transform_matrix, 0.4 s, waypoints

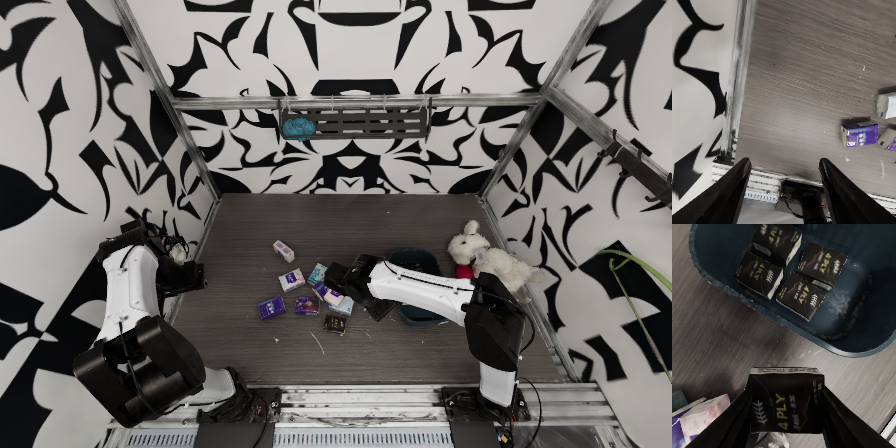R 243 -58 84, 26 -34 -90, -82 -57 -3, 54. L 244 453 161, 14 2 -99, 25 -97 1, 67. Camera -54 65 801, 63 0 -78, 0 -100 0
right matrix: 0.502 -0.824 0.262 0.243 -0.750 -0.566 -0.342 -0.058 0.430 -0.025 -0.902 0.084; gripper: 0.054
left matrix: 0.958 0.251 0.139 0.244 0.250 -0.968 0.022 0.453 0.140 0.014 -0.990 0.161; gripper: 0.067

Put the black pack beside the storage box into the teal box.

right matrix: 0.167 -0.982 0.085 0.350 -0.882 -0.188 -0.433 -0.186 0.441 -0.003 -0.897 0.121; gripper: 0.043
left matrix: 0.958 0.250 0.140 0.244 0.250 -0.968 0.022 0.453 0.141 0.014 -0.990 0.161; gripper: 0.068
